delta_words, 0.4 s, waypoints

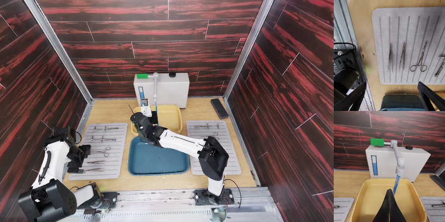R -98 602 510, 2 18 98, 100 -7 -1, 0. L -436 767 273, 0 100 -1, -3 1 100, 94. Camera 894, 0 77 63, 100 0 0

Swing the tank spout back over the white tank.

R left 2 up 10 away 1 tipaway 2 cw 1 tipleft 3 L right 0 tipaway 0 open 1
